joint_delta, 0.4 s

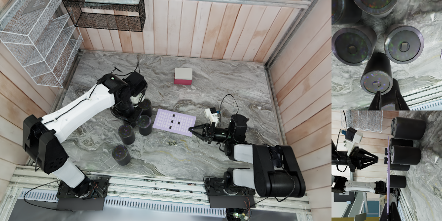R joints -1 76 7 45 -76 61, 210 -146 124, 25 96 -9, 7 -11 -99, 1. L joints -39 96 86 -77 1 -13, 240 104 155, 4 -4 -100, -45 -89 2, 18. Camera -120 -24 871, 49 -2 -87, -2 -100 1

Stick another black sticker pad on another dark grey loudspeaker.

R500500500500500500499 L387756874403503310501
